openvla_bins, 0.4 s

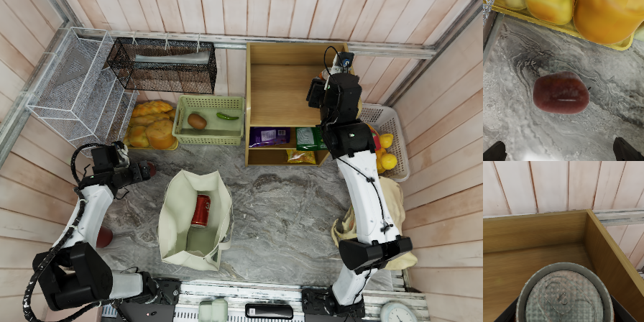R 247 -222 674, 18 -72 67, 98 17 -8, 66. L -388 42 873, -4 -8 100, 97 -25 2, 92. Camera 930, 0 -42 -91

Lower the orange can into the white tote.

100 148 110 120 117 123 70 128 128 128 128 128 128 254
